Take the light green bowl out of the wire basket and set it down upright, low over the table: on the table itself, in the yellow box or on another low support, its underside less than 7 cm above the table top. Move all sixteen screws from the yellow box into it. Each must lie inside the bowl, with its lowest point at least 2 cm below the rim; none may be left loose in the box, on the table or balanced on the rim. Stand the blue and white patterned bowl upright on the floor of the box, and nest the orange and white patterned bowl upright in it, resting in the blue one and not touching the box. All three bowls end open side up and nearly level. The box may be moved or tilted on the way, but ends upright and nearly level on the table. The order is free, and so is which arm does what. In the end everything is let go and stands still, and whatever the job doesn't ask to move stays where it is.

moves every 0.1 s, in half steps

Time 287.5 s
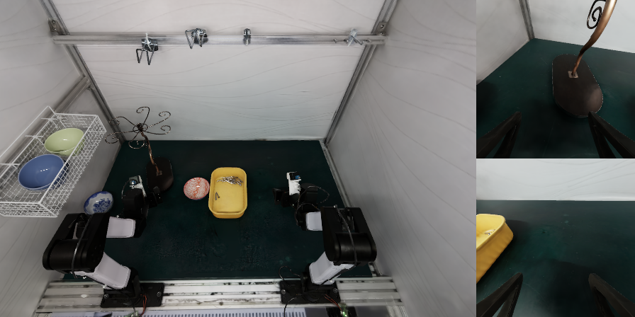C549 R548707380470546583595513528094 L395707379475541588596496529094

L505480488499502502500
L508460478498506506500
L516420459495510509491
L524394444493516515491
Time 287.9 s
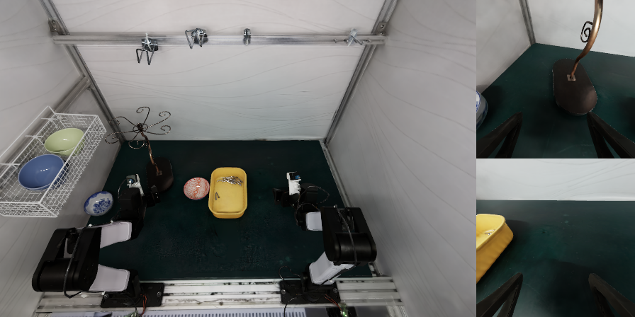C549 R548707380470546583595513528094 L395698375476539589596498527088

L531390432486518517489
L531396429479520519494
L527404431472520521490
L522410430469520524493
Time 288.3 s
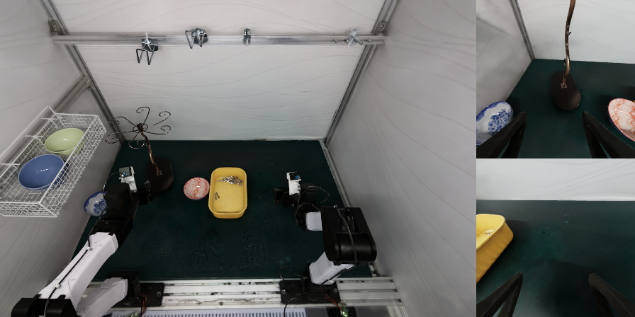C549 R548707380470546583595513528094 L400674367481536591598506518075

L515410439468522525489
L509404445470524527492
L498396459471524528489
L492390469473526529493
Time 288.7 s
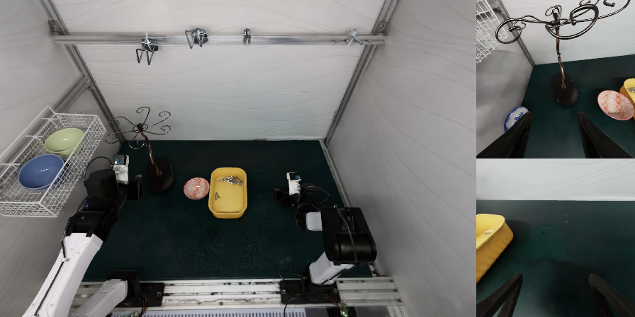C549 R548707380470546583595513528094 L401653362486542590598519507062

L478390489473526529490
L473396501473528529493
L468400510476532529490
L464400512478534529493
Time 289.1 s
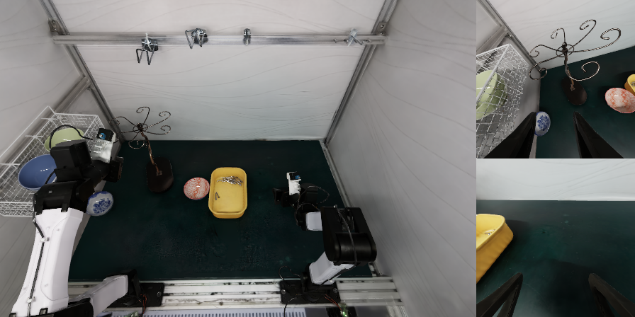C549 R548707380470546583595513528094 L393632366487548587594533496050

L456408512478536529489
L448416512477536528492
L441450502476532522489
L443482494477530515493
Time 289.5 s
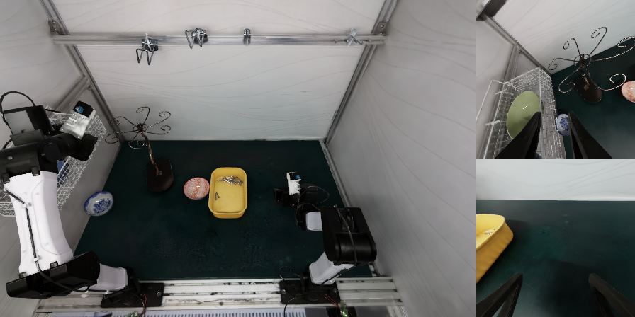C549 R548707380470546583595513528094 L380616371489552585588545484036

L452506486478526510500
L479510485485522506500
L486508488489520504494
L486506488492516504494
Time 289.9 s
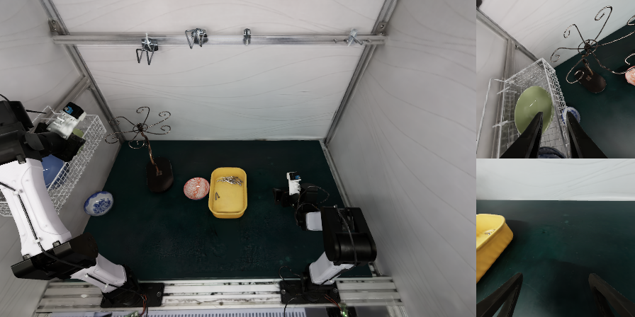C549 R548707380470546583595513528094 L372617370493558581584547474031

L478498492495512503500
L480502493496510502500
L485502493496510499500
L490502494497510500500
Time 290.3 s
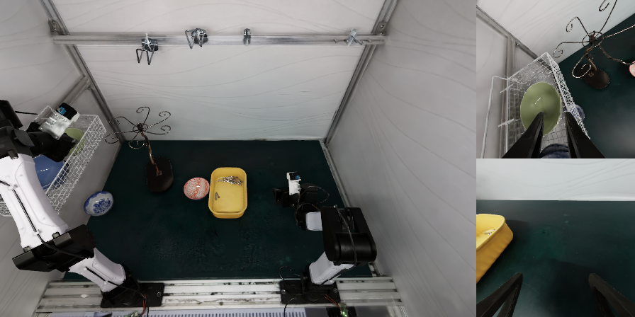C549 R548707380470546583595513528094 L367618370494560580583548470029

L492498494498508499500
L494500495498508499500
L491498495498506499500
L493498496498506499500
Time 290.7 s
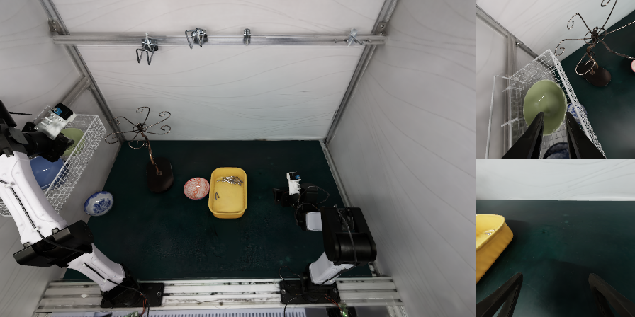C549 R548707380470546583595513528094 L364618370495561579582548469029

L498500496
L505500494
L508498494
L507498495
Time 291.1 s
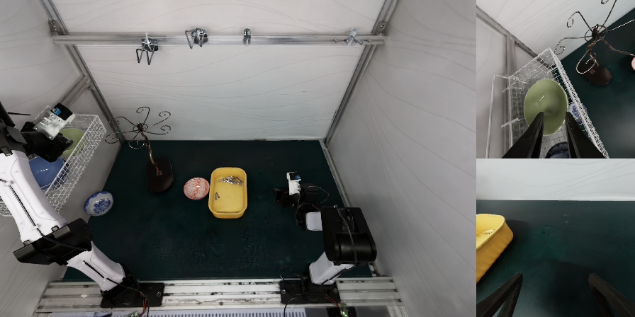C549 R548707380470546583595513528094 L364618370495562579582548467029

L507496495
L504496495
L503496497
hold
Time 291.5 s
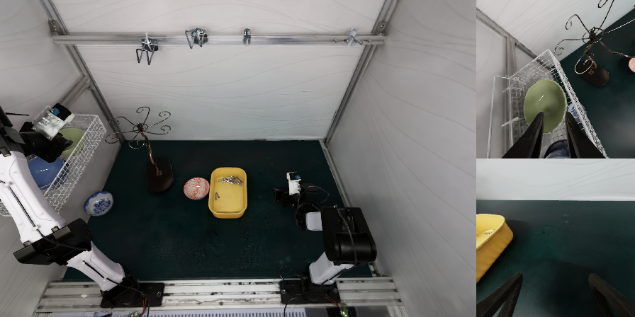C549 R548707380470546583595513528094 L364617369497561579582547467029

hold
hold
hold
hold
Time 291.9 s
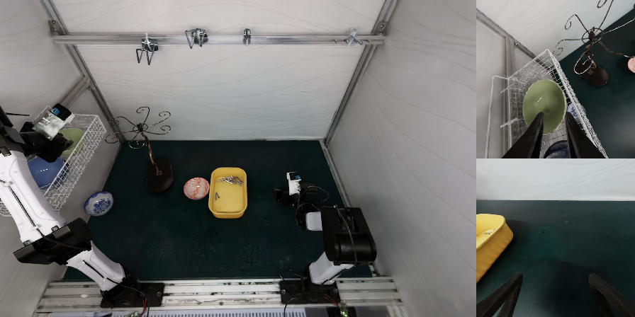C549 R548707380470546583595513528094 L364618370497561579582547466029

hold
L503500503501492496500
L503500505499486492500
L507506511497474482500
L508506515495464475500
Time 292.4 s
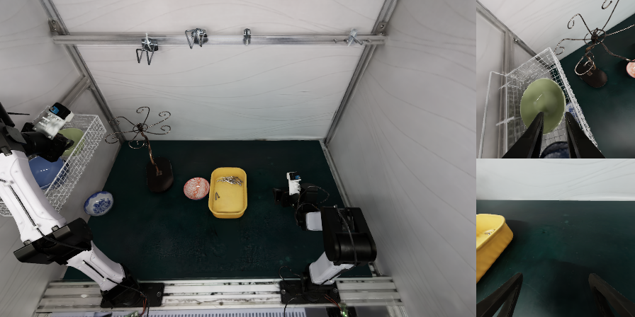C549 R548707380470546583595513528094 L365619370496562578586541471029

L507522519488472477500
L500538518483482480500
L494552513479490485495
L498556509478494489495
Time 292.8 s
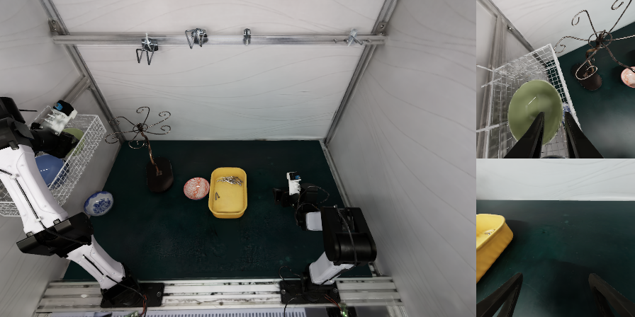C549 R548707380470546583595513528094 L365623373497568574592531475026

L500544506481498492495
L502538504484500494500
L499536507487500497493
L499534504488500498494
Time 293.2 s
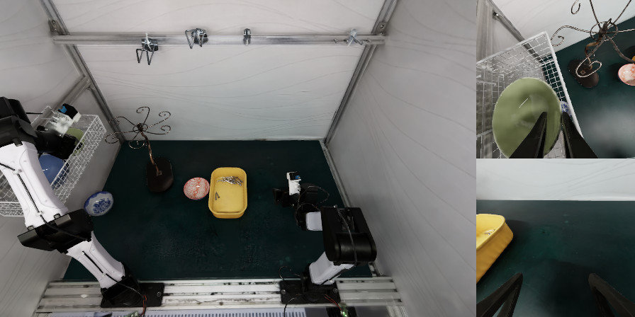C549 R548707380470546583595513528094 L364629375500572569593526473019

L500526503492500501500
L500516503
L504510501
L506506500
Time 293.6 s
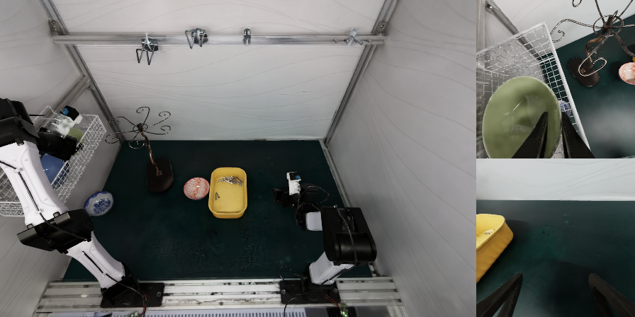C549 R548707380470546583595513528094 L364631375500574568593525473017

L506506500
L506506500
L504508498496502502494
L504508498496502499494
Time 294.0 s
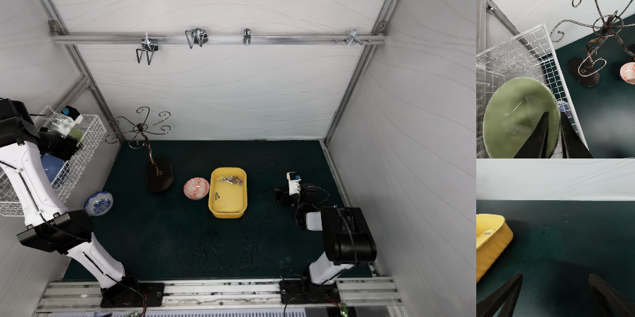C549 R548707380470546583595513528094 L364631375499573568593526473014

L504508498496500499485
L501506496497500497488
L501508496497498497493
L501506496497498497493
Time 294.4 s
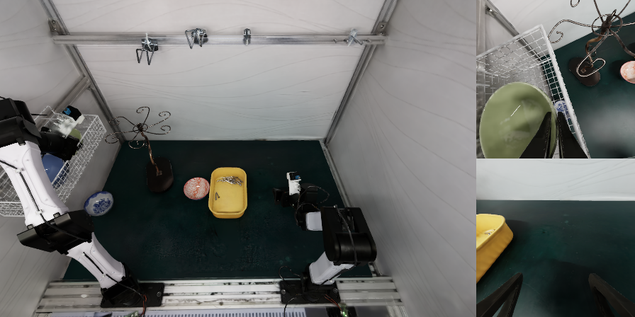C549 R548707380470546583595513528094 L364631376499573568592527472008

L500506497495498496493
L501498498500498497493
L500488500503496500493
L500460506513494503493
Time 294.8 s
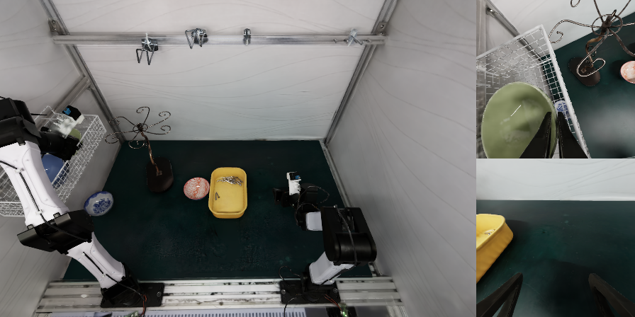C549 R548707380470546583595513528094 L364630375498573568592528472007

L501432508525490508493
L504402511537486512494
L501376517549484520494
L516346506559484526495
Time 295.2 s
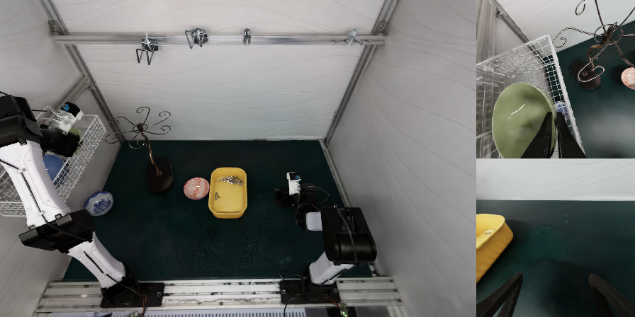C549 R548707380470546583595513528094 L365626376494571571594528479006

L513352500556488526495
L523342491558490528495
L537362484549492526495
L551382480540496524495
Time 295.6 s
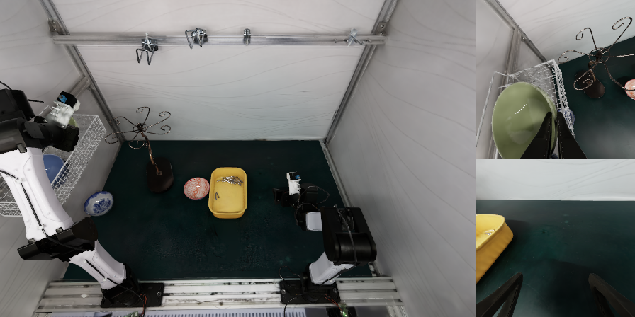C549 R548707380470546583595513528094 L372614374487560579592537486006

L564398470534500521495
L565406463531498519495
L563420459528498516495
L573432457525500513495
